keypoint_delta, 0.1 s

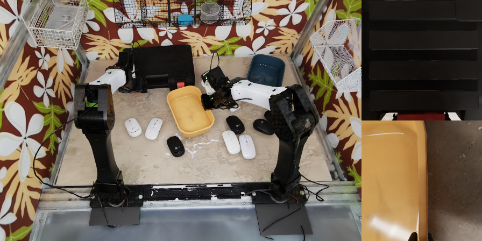R 94 811 568, -31 89 32, 92 21 32, 9. L -243 810 672, -3 89 45, 100 0 5, 34. Camera 869, -2 86 52, 100 2 0

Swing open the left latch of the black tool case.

R501503498511502502493498497 L502498502493498503502497503
